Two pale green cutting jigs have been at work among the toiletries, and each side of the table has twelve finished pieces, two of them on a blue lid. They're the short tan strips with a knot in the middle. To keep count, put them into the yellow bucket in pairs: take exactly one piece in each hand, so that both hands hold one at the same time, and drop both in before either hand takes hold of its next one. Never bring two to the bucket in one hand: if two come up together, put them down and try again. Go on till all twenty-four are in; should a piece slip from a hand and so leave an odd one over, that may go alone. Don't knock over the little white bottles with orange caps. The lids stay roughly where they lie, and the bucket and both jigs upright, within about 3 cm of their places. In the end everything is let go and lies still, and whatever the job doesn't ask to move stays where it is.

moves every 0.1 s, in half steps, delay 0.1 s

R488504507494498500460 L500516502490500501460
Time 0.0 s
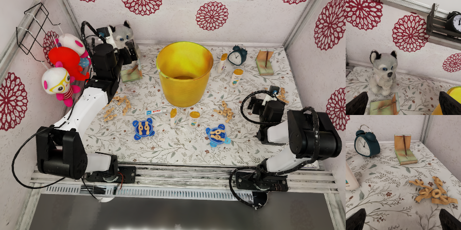C561 R605702384526531591596495474093 L449646410503516599597477501093

R479508513488494501460 L498534504482500499460
R459510523478490499466 L498560504466500498463
R444508528472488498487 L496576504454498497483
R433506522466486498493 L494584498446498497491
R437514510460488497500 L492592493440498496500
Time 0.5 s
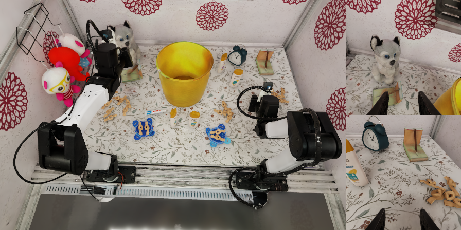C561 R595703390518543589598492484042 L449658411502539592597479507038

R440520498454490497500 L489600483436496496500
R441522490450490497500 L488604475434496496500
R441518482448490499500 L488604465432496496500
R442514476448490499500 L487600459432496496500
R442510466446490499500 L487596453432494496500
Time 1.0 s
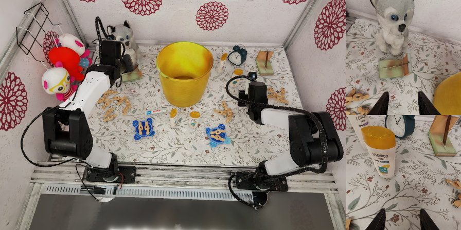C561 R583703392510563577599489497042 L448675408501569572597482515038

R441510462444490500500 L489592447430494498500
R441514456440490502500 L488588439430494498500
R443520449436490504500 L486584435430494498500
R448526439430490504500 L483580427430492498500
R452524435426490507500 L483576423428492499500
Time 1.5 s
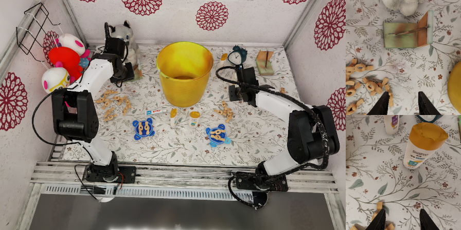C561 R569701390502585553599492510042 L446693400500594535597491524038

R460522434426494507500 L485566423432492500500
R466520432428496508500 L485556425436492500500
R478520433438498506500 L488538435448494499500
R486518439450498505500 L491524446460494501500
R493512448466500502500 L492510462474496500500
